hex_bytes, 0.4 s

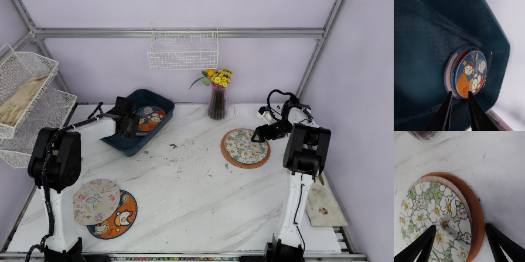R 278 796 630, -46 86 23, 84 33 44, 83. L -283 749 663, -4 77 63, 27 -60 75, 25. Camera 824, 0 76 64, 100 0 0

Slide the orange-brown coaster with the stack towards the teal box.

7D36F586080280A7F3183800800800800800800B98
